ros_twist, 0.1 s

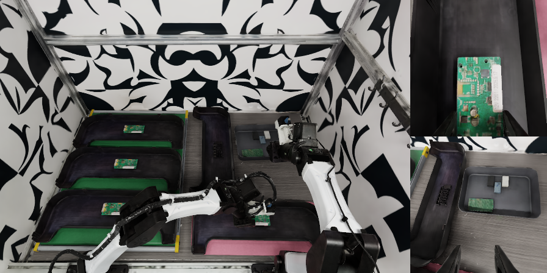R 375 -300 216, 65 17 -74, 15 -98 -9, 37. L 185 -222 39, -2 -52 -85, -100 4 0, 47. Camera -104 -43 911, 61 -1 -79, -1 -100 1

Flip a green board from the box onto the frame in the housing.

right_twist: {linear: {x: 0.000, y: 0.000, z: 0.000}, angular: {x: 0.00, y: -0.02, z: 0.00}}
right_gripper: {position: 0.036}
left_twist: {linear: {x: 0.000, y: 0.000, z: 0.000}, angular: {x: 0.00, y: 0.00, z: 0.00}}
left_gripper: {position: 0.036}
